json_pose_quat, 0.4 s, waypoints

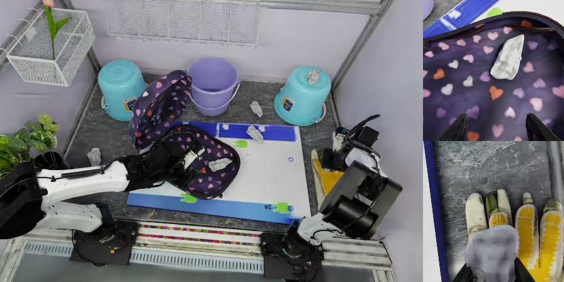R 298 -452 65, 43 -4 -90, -13 -99 -2, 38. L 210 38 110, 49 -53 -70, -74 -67 -1, 58. Camera -154 -32 865, 53 2 -85, 7 -100 2
{"right": {"position": [0.298, -0.452, 0.065], "rotation": [0.006, 0.973, -0.067, 0.222], "gripper": 0.038}, "left": {"position": [0.210, 0.038, 0.110], "rotation": [0.153, 0.841, -0.375, 0.358], "gripper": 0.058}}

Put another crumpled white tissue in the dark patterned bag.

{"right": {"position": [0.310, -0.287, 0.117], "rotation": [-0.064, 0.978, -0.010, 0.199], "gripper": 0.034}, "left": {"position": [0.168, 0.162, 0.128], "rotation": [0.135, 0.880, -0.206, 0.405]}}
